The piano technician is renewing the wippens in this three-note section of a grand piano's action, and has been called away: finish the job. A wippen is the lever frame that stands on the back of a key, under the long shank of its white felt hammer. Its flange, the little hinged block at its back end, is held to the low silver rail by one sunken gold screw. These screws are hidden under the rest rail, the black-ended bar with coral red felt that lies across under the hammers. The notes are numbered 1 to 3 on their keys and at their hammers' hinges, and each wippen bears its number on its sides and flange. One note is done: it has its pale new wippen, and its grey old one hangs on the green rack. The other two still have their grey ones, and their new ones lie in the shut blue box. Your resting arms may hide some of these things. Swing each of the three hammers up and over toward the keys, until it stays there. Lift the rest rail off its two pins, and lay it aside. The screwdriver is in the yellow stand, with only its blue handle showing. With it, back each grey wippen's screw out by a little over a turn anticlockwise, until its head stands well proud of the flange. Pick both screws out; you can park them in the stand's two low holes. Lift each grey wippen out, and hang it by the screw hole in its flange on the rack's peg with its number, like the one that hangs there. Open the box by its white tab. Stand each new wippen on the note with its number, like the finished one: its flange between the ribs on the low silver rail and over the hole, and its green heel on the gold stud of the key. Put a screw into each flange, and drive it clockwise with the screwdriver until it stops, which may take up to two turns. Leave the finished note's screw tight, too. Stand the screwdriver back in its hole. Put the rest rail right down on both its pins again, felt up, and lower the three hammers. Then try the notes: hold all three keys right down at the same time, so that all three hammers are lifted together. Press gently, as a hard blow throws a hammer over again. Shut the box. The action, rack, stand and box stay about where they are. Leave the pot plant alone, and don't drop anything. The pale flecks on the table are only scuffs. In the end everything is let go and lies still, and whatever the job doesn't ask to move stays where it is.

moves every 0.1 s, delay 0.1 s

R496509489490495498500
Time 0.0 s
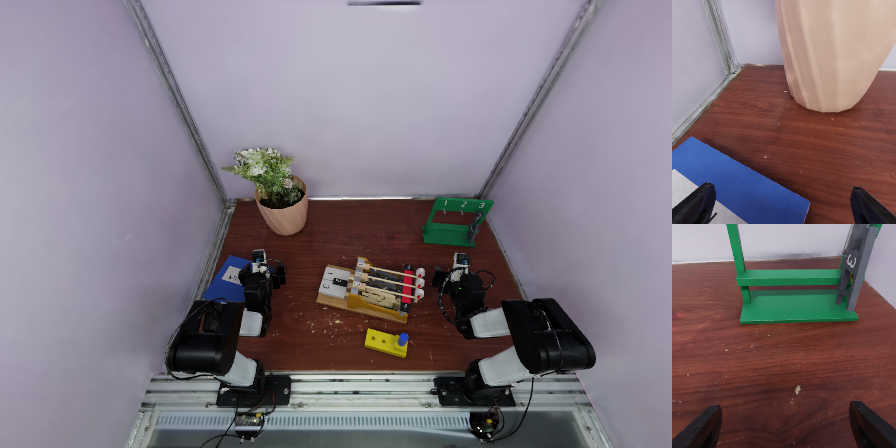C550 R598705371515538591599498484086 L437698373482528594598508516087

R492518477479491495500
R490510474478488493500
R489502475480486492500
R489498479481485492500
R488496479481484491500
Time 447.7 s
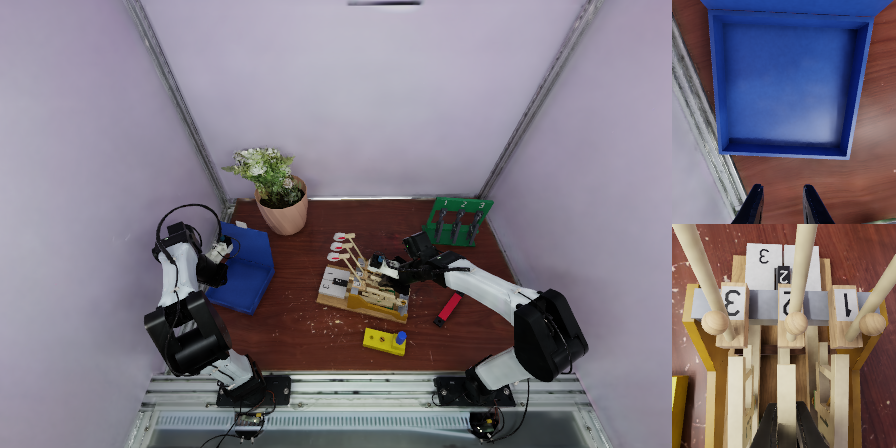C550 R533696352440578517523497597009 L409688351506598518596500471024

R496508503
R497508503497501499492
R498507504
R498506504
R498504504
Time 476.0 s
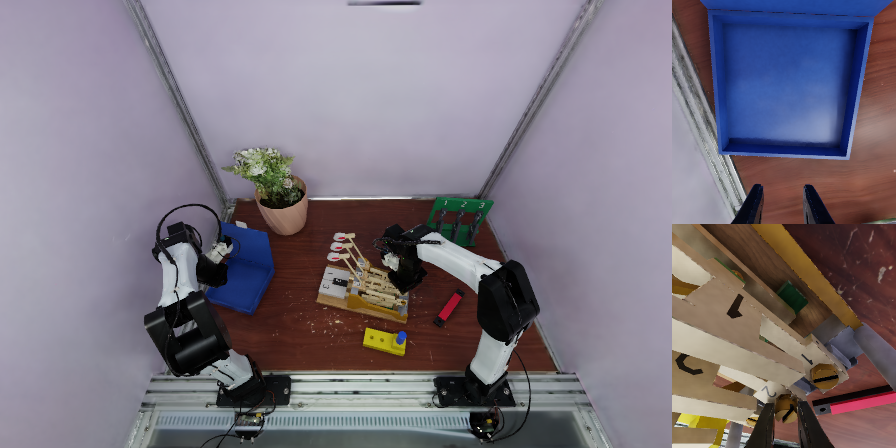C550 R554702348507599492587498549014 L409688351506598518596500471024

hold
R499501500
hold
R499502500
R499502500500500499490
R499502500
R499502500
R500502500
R500503500
R501502500
R500502500
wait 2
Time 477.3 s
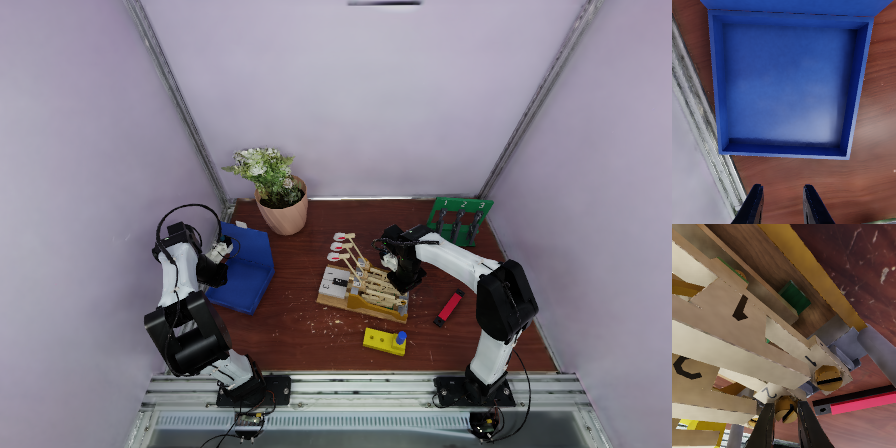C550 R554702348508599492587497550014 L409688351506598518596500471024

hold
R500500500500500501507
hold
R500500500500500501514
hold
R501500500500500500496
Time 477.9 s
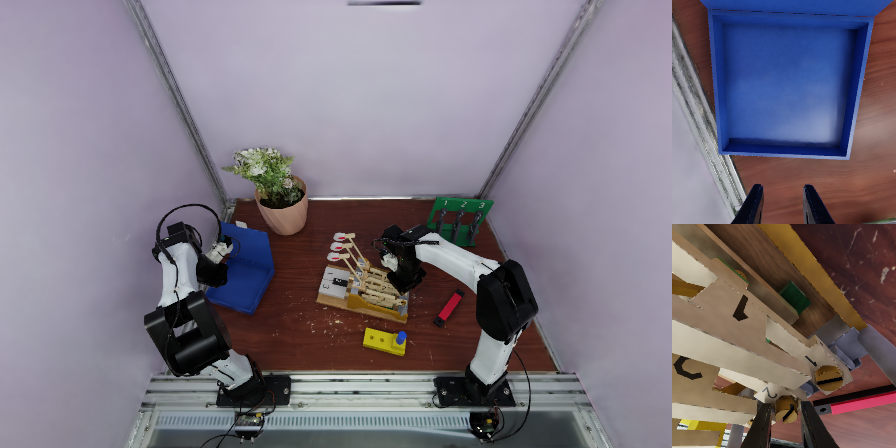C550 R554702348508599492587497550022 L409688351506598518596500471024

R502500501500500500488
R502500501500500500493
R502500501
R503500501
R502499501
R502499501
hold
R501499500500500500505
R501499500500500500505
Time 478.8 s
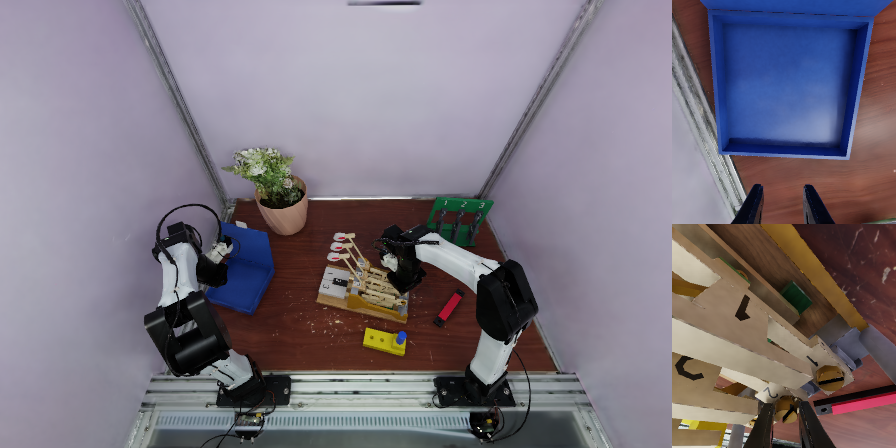C550 R553702348507599491587498550016 L409688351506598518596500471024

R501499500500500500507
hold
R501498500
R501497500
R501496500501500501500
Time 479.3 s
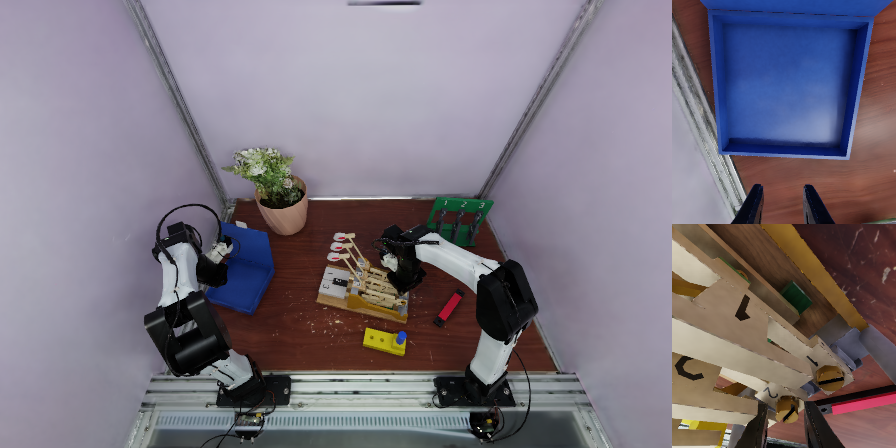C550 R554702348507599491587498550023 L409688351506598518596500471024

R501494500
R501491500503500502500
R500487500504500502500
R500483499506500503500
R500480499506500504500
R501479499507500504500
R501481498506500504500
R501487498504500503500
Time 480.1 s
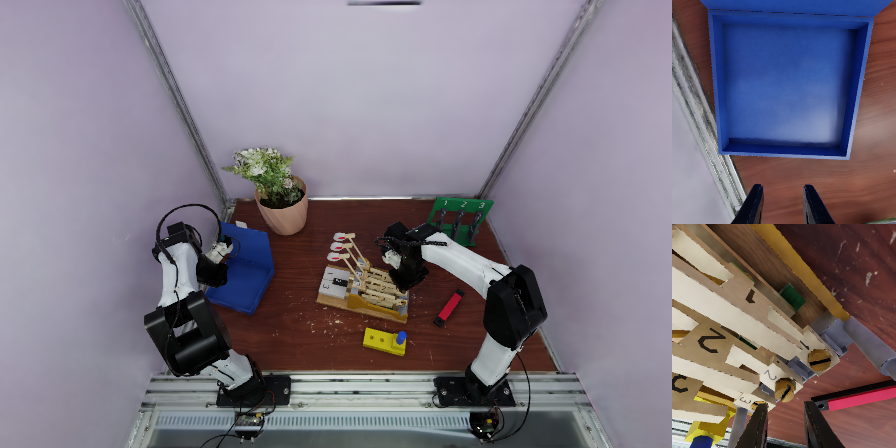C550 R553697348504600497587498550023 L409688351506598518596500471024

R501492498
R501496498
R502497498
R502497498
R502497498
R501496498
R500496499
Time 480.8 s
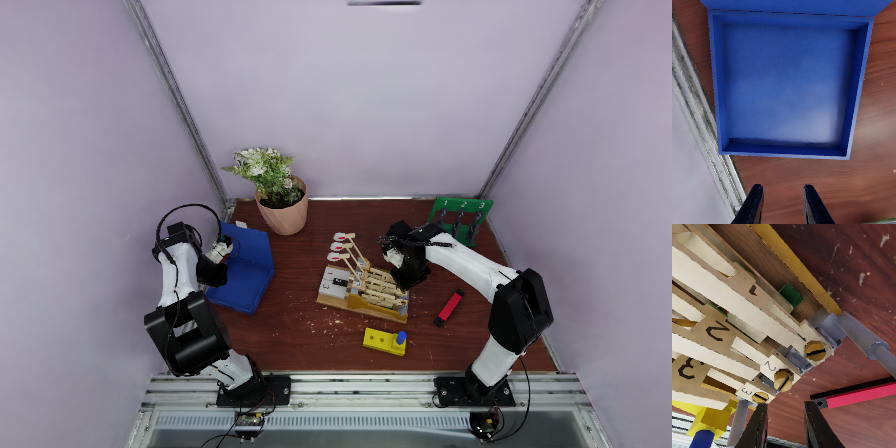C550 R554696348502600499587498549023 L409688351506598518596500471024

R500498499
hold
hold
hold
hold
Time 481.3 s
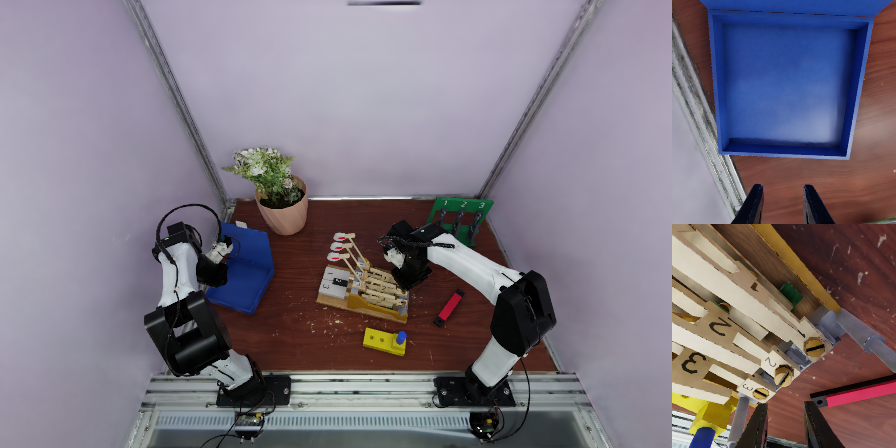C550 R554695348502600500587499549023 L409688351506598518596500471024

hold
R495481477501505501500
R491462453502509503500
R482458435505515508510
R476463427507519513510
R477493429503523514515
R478515435500525513510
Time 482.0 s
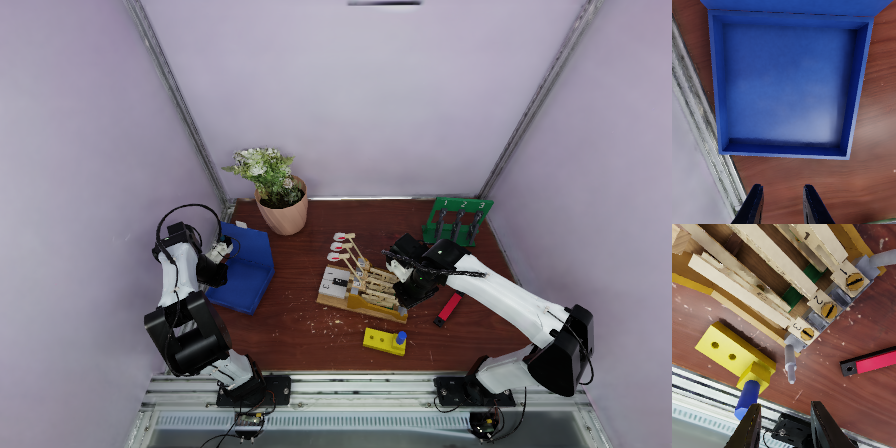C550 R548682328492599508590504544034 L409688351506598518596500471024

R486528456497522508506
R491528475497518504500
R492516495500514503500
R492507503501510503500
R491500505502506504500
